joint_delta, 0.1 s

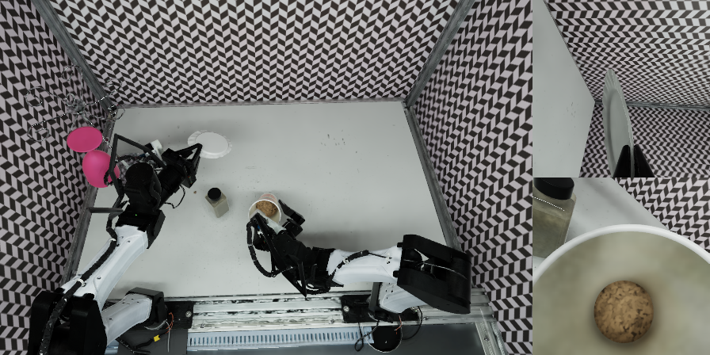R joints 69 84 28 29 41 -13, 235 -13 112, 86 37 -36, 51 -71 49, 93. L joints -12 66 35 28 20 -89, 368 168 263, 84 -53 -8, 7 -3 100, 3. Camera -88 5 927, 48 -1 -88, -3 -100 0

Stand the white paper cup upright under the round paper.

R493511515509487499501 L500500500500500500497
